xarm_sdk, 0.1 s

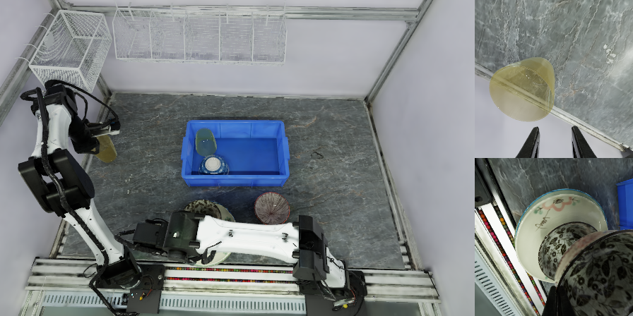R 81 106 172, 29 6 -96, 92 -29 26, 4. L 383 478 140, 10 5 -99, -86 -50 -12, 30. Camera -104 -15 930, 50 1 -86, 3 -100 1
right.set_servo_cartesian([80.5, 106.2, 172.1, 164.9, -8.1, 74.7])
right.set_gripper_position(33)
left.set_servo_cartesian([382.8, 477.5, 139.6, -173.2, -0.3, -59.9])
left.set_gripper_position(270)

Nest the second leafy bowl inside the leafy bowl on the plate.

right.set_servo_cartesian([75.7, 109.7, 132.7, 166.0, -9.7, 74.6])
right.set_gripper_position(0)
left.set_servo_cartesian([397.1, 475.8, 113.7, -171.9, -0.4, -59.4])
left.set_gripper_position(267)
